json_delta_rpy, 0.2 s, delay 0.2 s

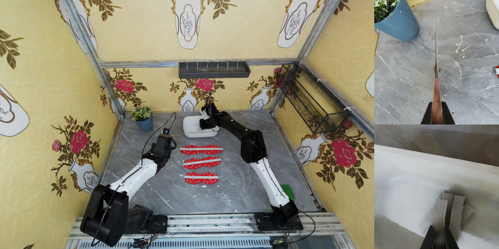R 570 -1 39, 45 37 -81, 31 -92 -24, 11. L 345 249 139, 75 19 -64, -5 -94 -34, 9. Camera -124 100 851, 66 0 -75, -2 -100 -2

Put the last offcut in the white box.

{"right": {"position": {"x": -0.1, "y": 0.2, "z": 0.4}, "rotation": {"roll": 0.0, "pitch": -0.1, "yaw": -0.1}, "grip": 0.00}, "left": {"position": {"x": 40.4, "y": 18.4, "z": -32.7}, "rotation": {"roll": 5.7, "pitch": 1.1, "yaw": 0.0}, "grip": 0.00}}
